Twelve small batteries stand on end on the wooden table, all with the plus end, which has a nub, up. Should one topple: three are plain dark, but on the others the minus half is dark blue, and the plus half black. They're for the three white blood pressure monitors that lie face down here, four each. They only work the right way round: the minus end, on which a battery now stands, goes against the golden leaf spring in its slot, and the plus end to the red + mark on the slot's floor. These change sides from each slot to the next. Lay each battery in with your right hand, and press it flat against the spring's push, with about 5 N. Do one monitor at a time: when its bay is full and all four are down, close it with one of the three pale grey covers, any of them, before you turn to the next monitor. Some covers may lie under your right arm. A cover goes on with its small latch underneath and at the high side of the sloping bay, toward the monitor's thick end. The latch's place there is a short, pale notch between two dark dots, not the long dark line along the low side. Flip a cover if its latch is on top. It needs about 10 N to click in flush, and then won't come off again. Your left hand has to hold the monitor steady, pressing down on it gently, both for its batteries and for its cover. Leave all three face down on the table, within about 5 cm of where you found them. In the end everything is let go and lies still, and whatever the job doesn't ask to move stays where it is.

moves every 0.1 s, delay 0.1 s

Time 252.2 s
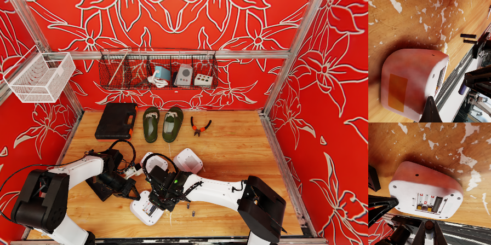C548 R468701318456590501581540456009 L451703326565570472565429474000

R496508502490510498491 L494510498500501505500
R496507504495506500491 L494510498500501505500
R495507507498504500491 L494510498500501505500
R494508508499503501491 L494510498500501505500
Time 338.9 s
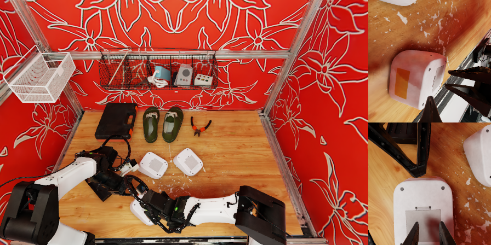C548 R463702322449575542564500577024 L447697329566574484568433470000

R516476531502509504540 L476465519513489496540
R516478531502508504528 L481467518515491496540
R515481527501507503507 L488469515517493497531
R511486519501504502500 L495474509514496497524
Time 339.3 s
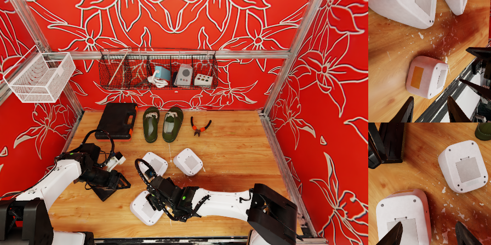C548 R468694333450571550572502569067 L438690334567574501572436474053

R508488515501503502500 L500481506510498497509
R506489513500502502500 L503487503506500497500
R505488512500501502500 L504490502504500496500
R505488512500501502500 L504490502504500496500
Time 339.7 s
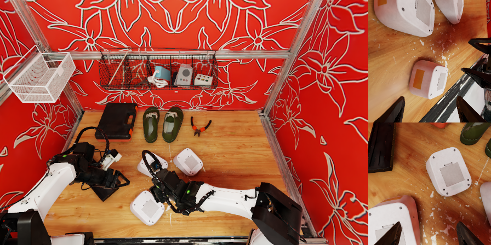C548 R471691339452569554576503565069 L437687335567574508573438471069

R502488508500500502500 L504490501504500496500
R500489506500500503500 L504491501503501497500
R499489505500500503500 L504492500502501497500
R499489505501501503500 L504495500501501497500
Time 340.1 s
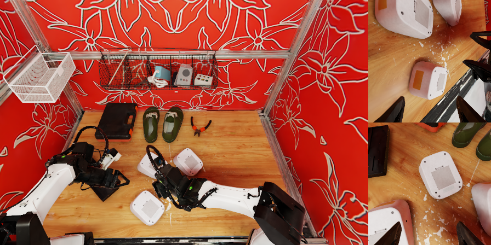C548 R474690342453568556578503562069 L437686336567573510572438470069

R499488506501501504500 L503496501
R499488506501501504500 L502497501
R498489505501501504500 L501498501
R497491503501500503500
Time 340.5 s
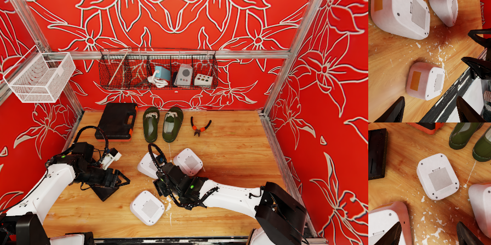C548 R475689343453567557579504561069 L438685336569572510571436470069

R496492501
R496492501
R496492501
R496493501
R496493501
R497495501
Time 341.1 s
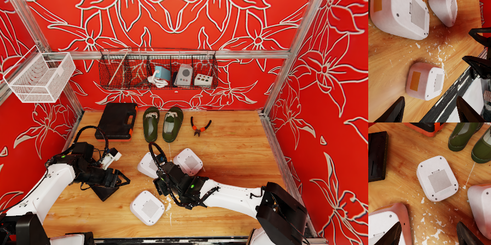C548 R474688344452566558579504561069 L438685336569571510571436469069

R498497500
hold
hold
hold
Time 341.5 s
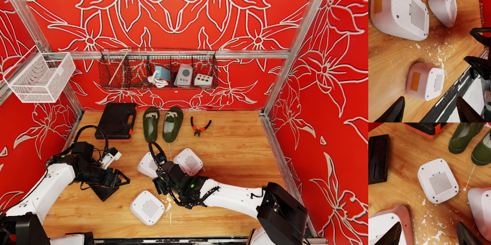C548 R474686344451565558579505561069 L438685336569571511571436469069

hold
hold
hold
hold
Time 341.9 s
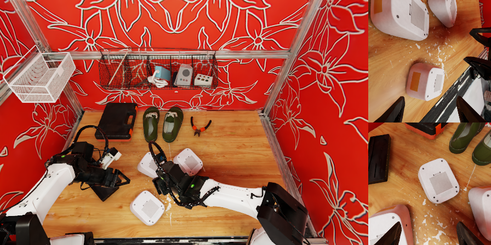C548 R474686344451566558579505561069 L438685336569571511571436469069

hold
hold
hold
hold
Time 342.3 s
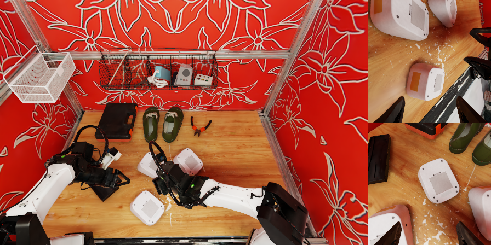C548 R474686344451566558579505561069 L438685336569571511571436469069

hold
hold
hold
hold
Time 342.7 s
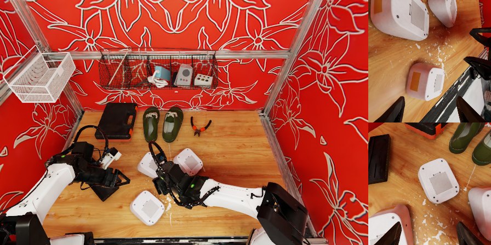C548 R474686344451566558579505561069 L438685336569571511571436469069

done
